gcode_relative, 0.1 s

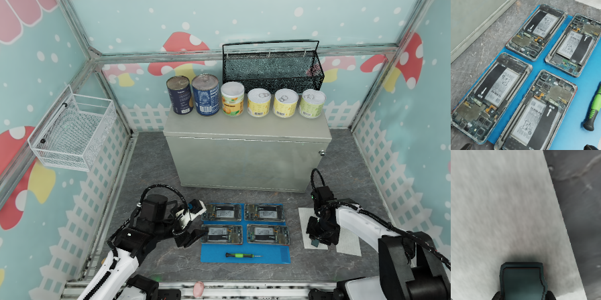R 205 -271 18, -1 0 -100, -39 -92 1, 26. L 205 144 156, 39 -69 -61, -88 -48 -1, 67. Camera -91 35 908, 62 3 -78, 2 -100 -3

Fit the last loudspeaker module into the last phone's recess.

T1 G91 G1 X2.1 Y4.7 Z9.6 A1.4 B-1.7 C1.6 S22.0
T2 G91 G1 X1.0 Y-1.5 Z1.3 A-0.3 B-2.0 C-1.2 S78.3
